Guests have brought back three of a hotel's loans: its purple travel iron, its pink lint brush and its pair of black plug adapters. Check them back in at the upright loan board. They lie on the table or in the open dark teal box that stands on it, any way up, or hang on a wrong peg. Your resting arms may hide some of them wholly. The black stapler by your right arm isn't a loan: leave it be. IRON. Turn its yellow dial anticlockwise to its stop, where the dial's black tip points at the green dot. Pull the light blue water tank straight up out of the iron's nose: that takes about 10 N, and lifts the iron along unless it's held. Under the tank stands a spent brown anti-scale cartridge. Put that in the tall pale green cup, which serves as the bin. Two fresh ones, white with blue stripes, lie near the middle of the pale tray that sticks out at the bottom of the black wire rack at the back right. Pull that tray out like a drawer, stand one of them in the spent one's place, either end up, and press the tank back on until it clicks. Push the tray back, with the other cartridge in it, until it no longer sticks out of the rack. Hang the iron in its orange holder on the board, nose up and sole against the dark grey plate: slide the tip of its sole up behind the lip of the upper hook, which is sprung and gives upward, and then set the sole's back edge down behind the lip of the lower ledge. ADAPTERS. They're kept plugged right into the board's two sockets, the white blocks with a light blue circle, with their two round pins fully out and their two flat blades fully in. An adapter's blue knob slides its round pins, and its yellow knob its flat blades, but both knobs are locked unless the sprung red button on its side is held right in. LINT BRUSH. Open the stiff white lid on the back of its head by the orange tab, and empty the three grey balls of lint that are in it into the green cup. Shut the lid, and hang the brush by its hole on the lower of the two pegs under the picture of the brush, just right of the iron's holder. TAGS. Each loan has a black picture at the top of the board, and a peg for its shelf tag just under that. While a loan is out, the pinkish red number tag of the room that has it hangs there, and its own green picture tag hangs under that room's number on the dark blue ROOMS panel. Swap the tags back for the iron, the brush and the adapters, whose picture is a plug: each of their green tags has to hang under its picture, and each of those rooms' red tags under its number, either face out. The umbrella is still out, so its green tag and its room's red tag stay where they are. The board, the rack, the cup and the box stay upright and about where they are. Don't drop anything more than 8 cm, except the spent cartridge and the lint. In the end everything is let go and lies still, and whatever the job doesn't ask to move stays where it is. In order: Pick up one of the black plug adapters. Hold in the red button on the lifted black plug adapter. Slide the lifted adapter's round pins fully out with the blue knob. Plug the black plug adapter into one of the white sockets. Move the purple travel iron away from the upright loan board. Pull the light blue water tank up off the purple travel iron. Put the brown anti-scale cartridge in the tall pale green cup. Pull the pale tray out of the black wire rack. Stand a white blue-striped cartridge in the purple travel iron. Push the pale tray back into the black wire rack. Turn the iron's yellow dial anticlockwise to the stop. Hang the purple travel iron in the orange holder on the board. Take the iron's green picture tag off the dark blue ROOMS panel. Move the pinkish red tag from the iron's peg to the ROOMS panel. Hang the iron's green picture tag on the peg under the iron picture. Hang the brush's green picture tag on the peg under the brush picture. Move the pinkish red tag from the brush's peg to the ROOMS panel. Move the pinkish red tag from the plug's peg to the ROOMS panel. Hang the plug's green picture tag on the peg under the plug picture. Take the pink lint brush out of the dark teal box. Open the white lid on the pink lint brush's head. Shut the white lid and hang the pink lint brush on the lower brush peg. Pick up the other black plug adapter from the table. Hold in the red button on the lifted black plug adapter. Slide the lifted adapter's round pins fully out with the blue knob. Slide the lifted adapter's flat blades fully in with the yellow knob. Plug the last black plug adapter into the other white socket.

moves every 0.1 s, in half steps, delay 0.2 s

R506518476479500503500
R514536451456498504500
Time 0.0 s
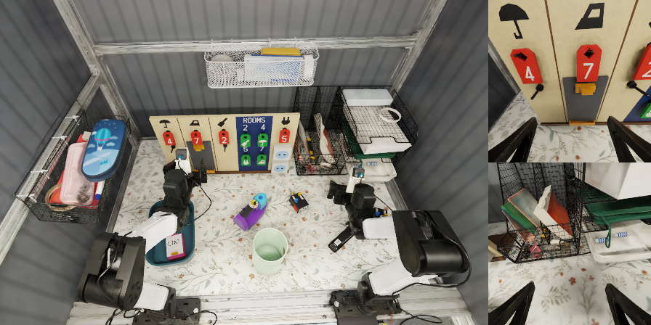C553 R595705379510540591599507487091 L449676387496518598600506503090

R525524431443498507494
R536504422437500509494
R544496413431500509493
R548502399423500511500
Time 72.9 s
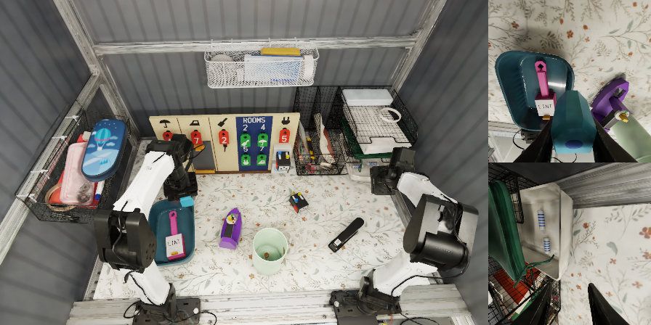C553 R624706382511584553499553415045 L450689354501600500597499524042

R538502526505510488500
R537492521505508488500
R534492518504508486500
R534492518504508486500
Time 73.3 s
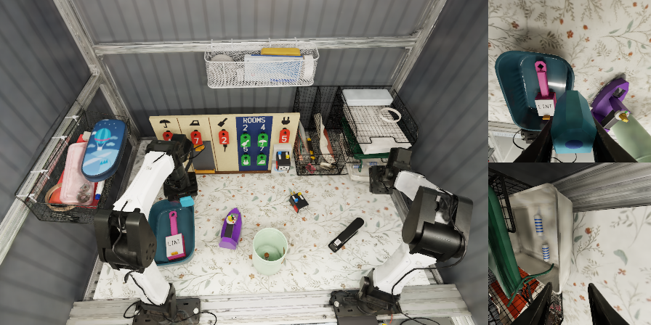C553 R625709384511584553497554416045 L450689354501600500597499524042

R533494517502508487500
R529496515504506489500
R519498507502504493500
R511500501
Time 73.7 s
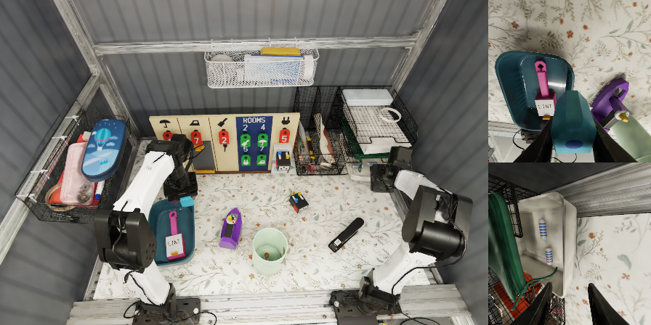C553 R628708386516583554497555417045 L450689354501600500597499524042

R504502499
hold
hold
hold
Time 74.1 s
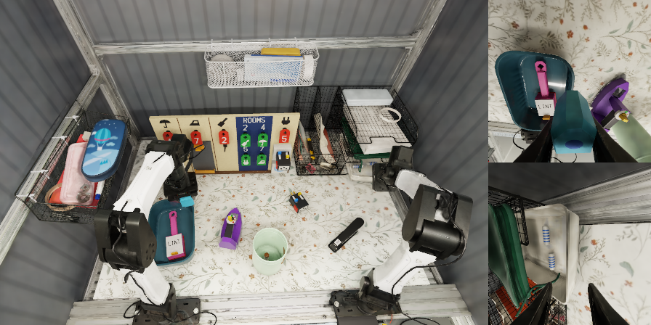C553 R630708386518582554497556417045 L450689354501600500597499524042

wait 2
R502510512502500499500
R505518522
R509536535
R512544542
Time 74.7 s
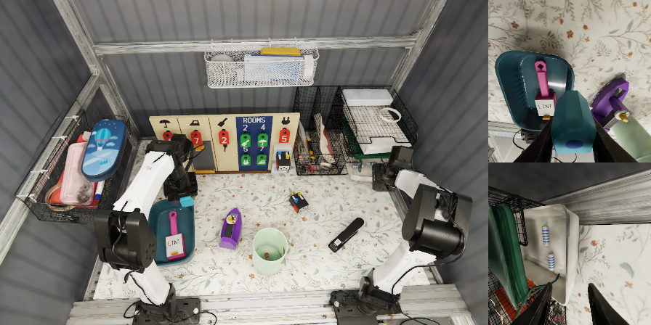C553 R630709387518582554497555417045 L450689354501600500597499524042

R510538536
R508530528
R502518512503498500480
R500512500502498499480
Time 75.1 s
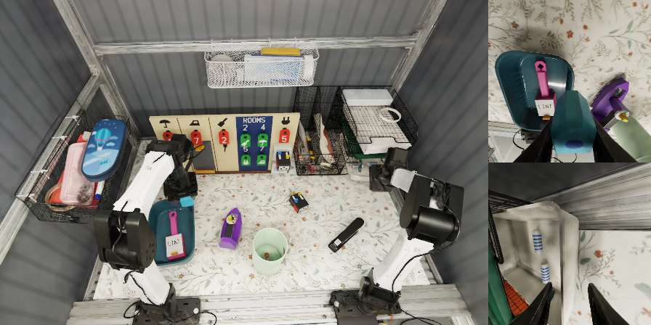C553 R632718391518583553497554416045 L450689354501600500597499524042

R495508470493498501489
R494512440483498501500
R493512414476498502500
R490508396471500503500
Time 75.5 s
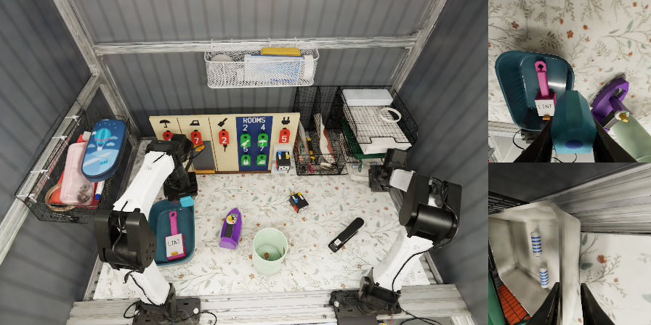C553 R632719391518583553498554416026 L450689354501600500597499524042

R488508390471500503500
R488512390470500502500
R487512393473498502500
R488508397479498503500
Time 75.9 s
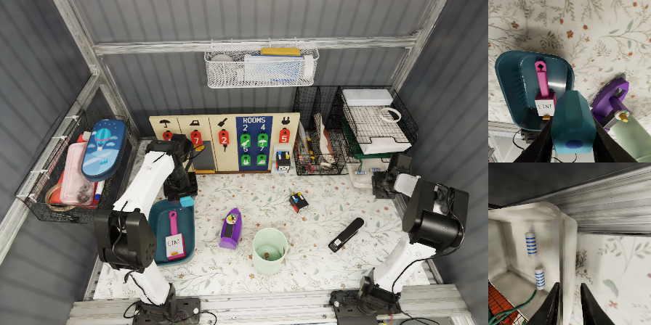C553 R633719379518587545498546411026 L450689354501600500597499524042

R487506395484498503500
R487506395488498502500
R486504397491498502500
R484504401493498504500
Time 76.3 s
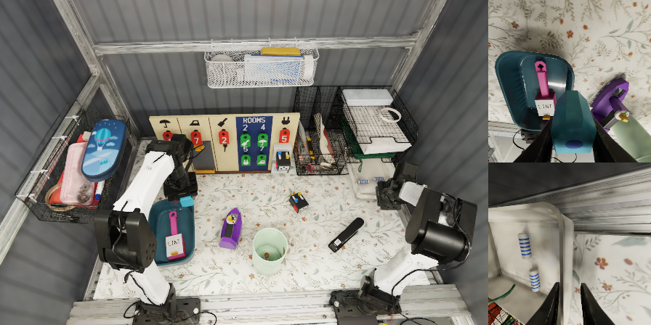C553 R633719366519590540498541409026 L450689354501600500597499524042

R483504415494498505500
R483504428494498505500
R480508449495498507500
R479510463494498508500
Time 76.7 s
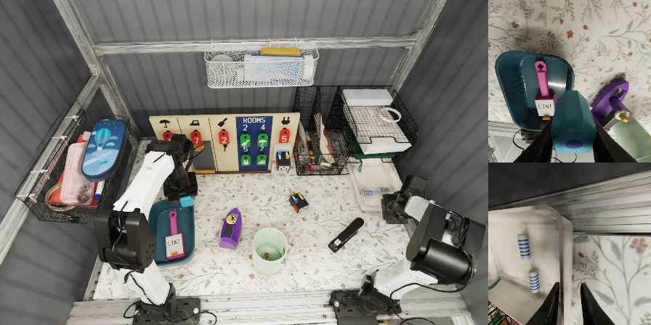C553 R634719354520590539498540408026 L450689354501600500597499524042

R471502466491498511500
R467494465488498510500
R463466453488498510500
R460438447489498509500
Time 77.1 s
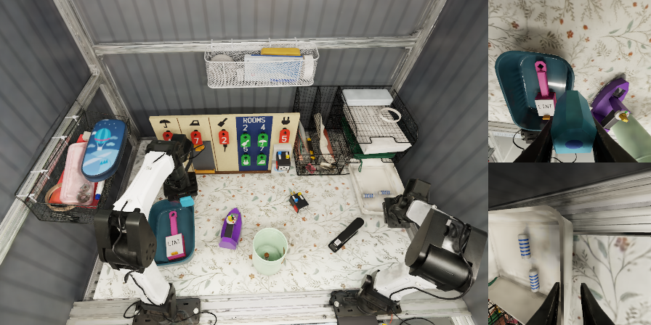C553 R633718351519591538497539408026 L450689354501600500597499524042

R469426461497500505500
R479428476501500502500
R483462480
R483488480497500505500
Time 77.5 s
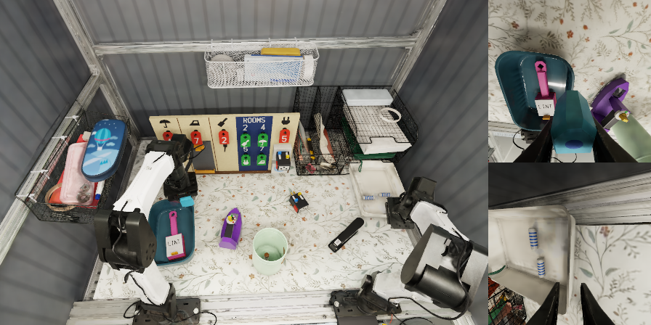C553 R631708348520590539498540408026 L450689354501600500597499524042

R484498485497500505500
R487498488
R488496489
R488496489
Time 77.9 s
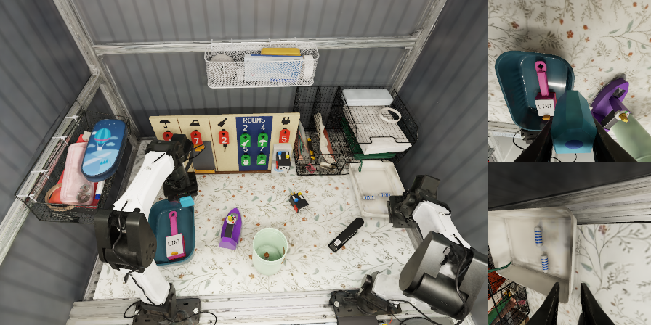C553 R630706347519591538498539408026 L450689354501600500597499524042

R489498491
R492500494
R493504495
R495506497
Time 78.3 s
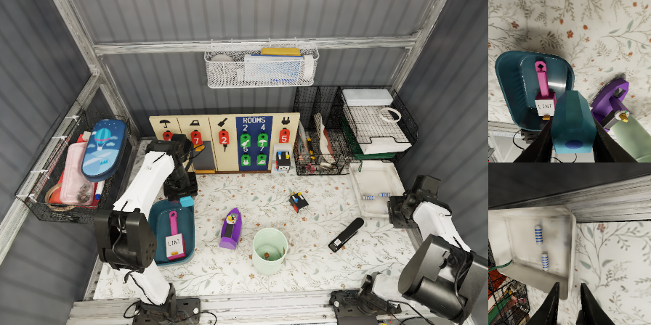C553 R629705346519591538498539408026 L450689354501600500597499524042

R497504497
R499504498
R499504498
hold
hold
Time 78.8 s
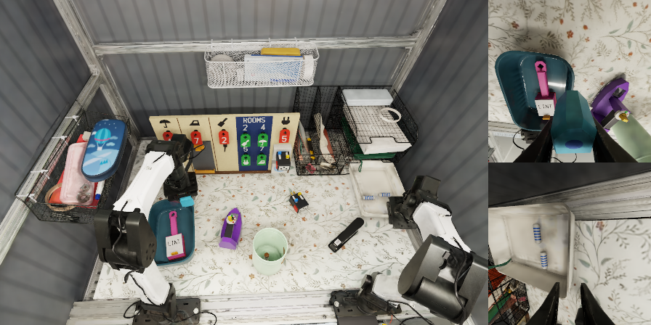C553 R629706345517591537497538408026 L450689354501600500597499524042

hold
hold
R515490511491500484500
R531480521484500466500
R546464563472492437507
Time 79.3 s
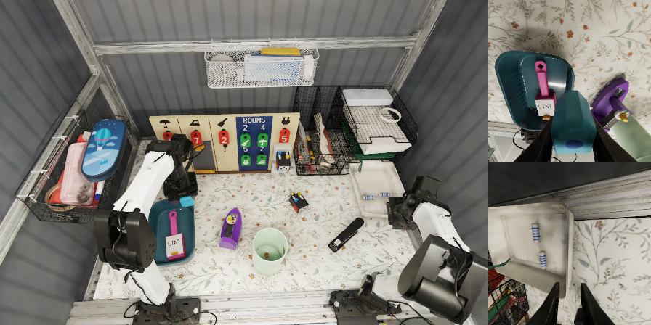C553 R629706345518591537497538407026 L450689354501600500597499524042

R557452601466486416507
R555466632465480406509
R553482639465478404506
R548512609475484424505
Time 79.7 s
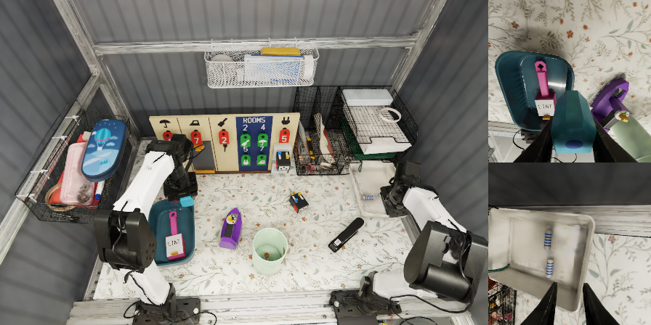C553 R631703360541587528517522404034 L450689354501600500597499524042

R542530583486490446500
R536534543493496467500
R531534521494500481500
R523520515498500488500
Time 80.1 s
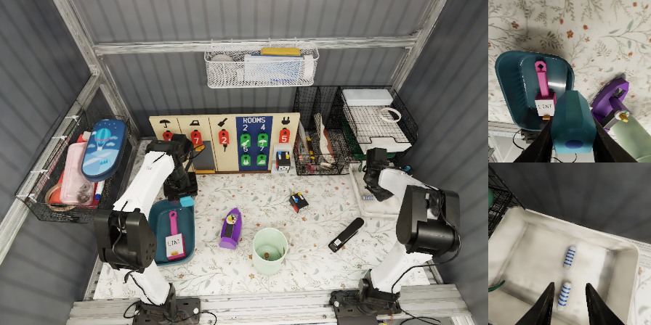C553 R634710373561576522530504405039 L450689354501600500597499524042

R516512507498502491500
R515506503498502491500
R513506500496502493500
R513506500496502493500
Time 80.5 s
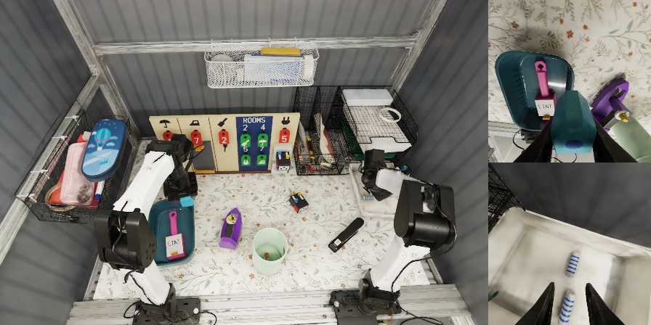C553 R635712375562575523531504405039 L450689354501600500597499524042

R513508497495502491500
R512506498496502493500
R507504499
R504500499
